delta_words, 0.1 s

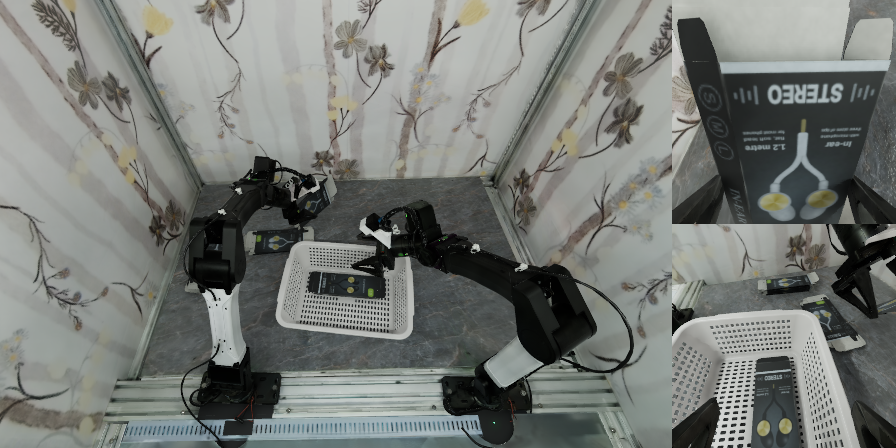R 51 705 455, -91 40 13, 17 8 98, 94. L -95 744 659, 73 61 32, 24 20 -95, 89. Camera 883, -1 79 61, 100 2 0

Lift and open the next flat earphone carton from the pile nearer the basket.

R left 4 up 20 away 21 tipaway 2 ccw 4 tipleft 10 open 1 L right 32 up 50 away 4 tipaway 8 cw 3 tipright 11 close 1
